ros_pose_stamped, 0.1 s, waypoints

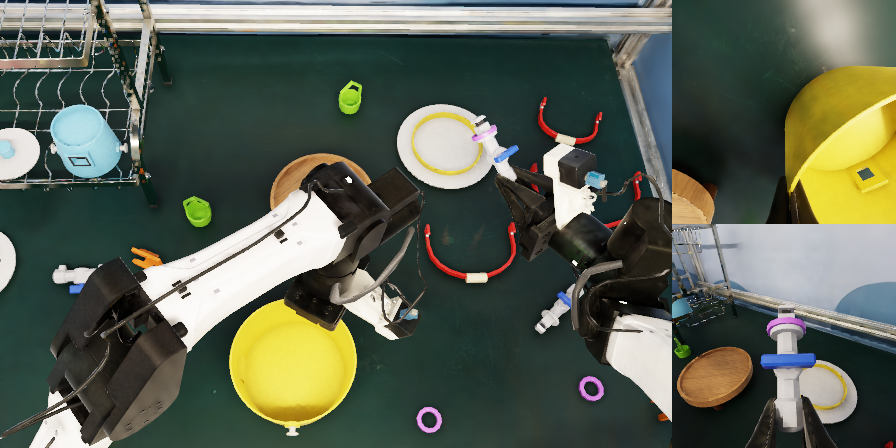R 378 -258 187, 81 57 -16, 58 -82 0, 19. L 250 -24 82, -10 6 -99, -86 49 12, 3. Camera -4 4 866, 43 -6 -90, -3 -100 5
right_pose: {position: {x: 0.3778, y: -0.2581, z: 0.1874}, orientation: {x: -0.724, y: -0.230, z: -0.619, w: 0.198}}
right_gripper: {position: 0.0186}
left_pose: {position: {x: 0.2501, y: -0.0241, z: 0.0825}, orientation: {x: 0.503, y: -0.863, z: -0.051, w: 0.028}}
left_gripper: {position: 0.0030}

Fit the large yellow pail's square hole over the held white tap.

right_pose: {position: {x: 0.3777, y: -0.2582, z: 0.1872}, orientation: {x: -0.724, y: -0.231, z: -0.619, w: 0.201}}
right_gripper: {position: 0.0051}
left_pose: {position: {x: 0.2509, y: -0.0244, z: 0.0918}, orientation: {x: 0.500, y: -0.864, z: -0.052, w: 0.029}}
left_gripper: {position: 0.0000}
